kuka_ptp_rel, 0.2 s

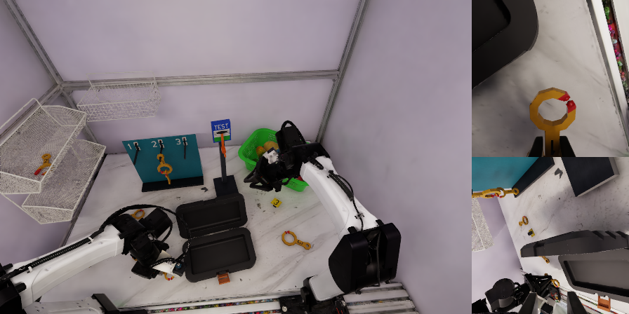R joints 8 84 83 -62 -40 40, 309 -140 253, 23 68 -70, -26 -65 -72, 24. L joints -40 73 45 -62 9 73, 127 165 64, -11 -11 -99, -91 40 6, 10. Camera -126 -65 822, 69 -5 -72, -8 -100 -1

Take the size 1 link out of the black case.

R: GRIP(23.5)
L: PTP_REL {A1 1.48, A2 1.37, A3 -2.31, A4 4.36, A5 0.33, A6 2.98}
L: GRIP(0.0)
